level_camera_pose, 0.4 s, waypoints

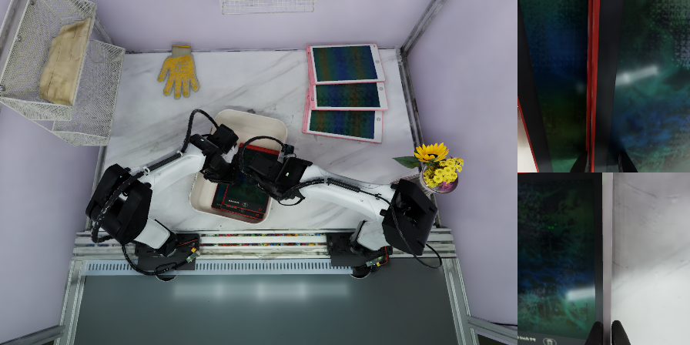R 41 829 221, -9 97 23, 96 14 -23, 5. L -104 877 250, 24 97 -9, 95 -25 -18, 20. Camera 911, -1 95 30, 100 1 0
R510707305491597523596514477005 L474719312524597491595475482020

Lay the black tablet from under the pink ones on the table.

R510711305492597522596513476001 L479708311559579483577439485020
